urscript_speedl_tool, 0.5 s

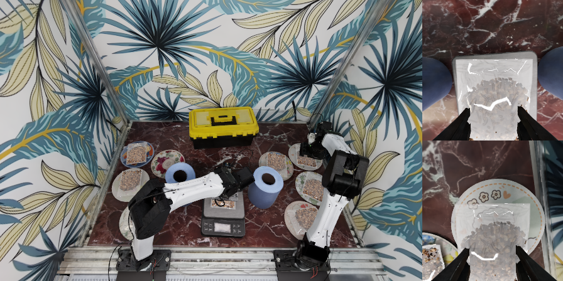R 514 845 571, 6 96 28, 97 1 -23, 59. L 62 788 335, 0 95 32, 100 2 -7, 60. Camera 880, 1 78 62, 100 -1 0

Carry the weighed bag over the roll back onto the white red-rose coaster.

speedl(in_tool([-0.063, -0.091, -0.161, 0.01, 0.00, 0.00]), a=5) # right
rq_move(132) # right
speedl(in_tool([0.076, -0.083, -0.144, 0.11, 0.03, -0.29]), a=5) # left
rq_move(132) # left
